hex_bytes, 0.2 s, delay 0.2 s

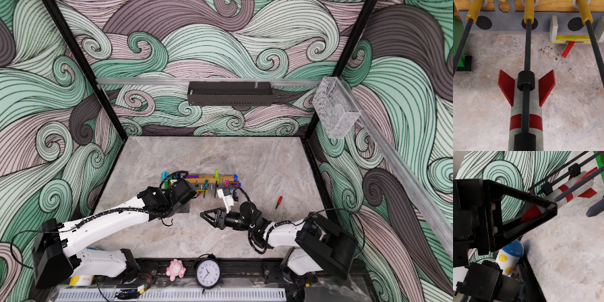R -77 728 305, -97 12 23, 22 84 50, 35. L -181 739 362, -1 85 53, 100 0 1, 19. Camera 896, 1 76 65, 100 -1 0

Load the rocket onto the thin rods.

8008008008008008009DF845803880800800800FFF
